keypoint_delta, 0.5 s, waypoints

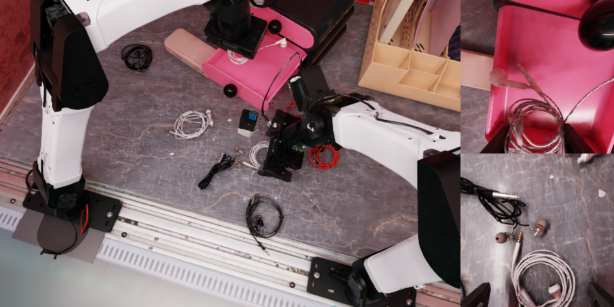R 83 669 294, -47 88 10, 26 3 97, 89. L 20 554 476, 10 97 23, 90 1 -44, 48. Camera 704, 0 92 40, 100 0 0

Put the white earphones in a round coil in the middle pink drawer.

R497526504499501496499499506 L500537496476504498503505478
